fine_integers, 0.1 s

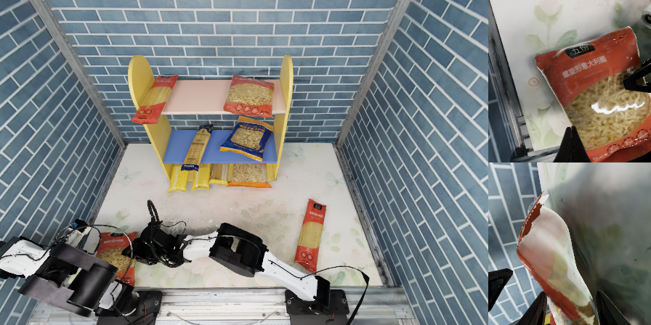R 151 344 33, -1 90 -43, -5 -43 -90, 47. L 126 457 104, 41 -13 -90, -26 -96 2, 0. Camera -123 -65 881, 64 -1 -77, -1 -100 0
15063,34360,3252,-20167,368,427,4658,12555,45741,10419,29695,-3923,6643,0

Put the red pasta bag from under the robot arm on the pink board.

17663,34357,8193,-19897,437,165,350,13423,45874,15780,29687,-3752,6626,0
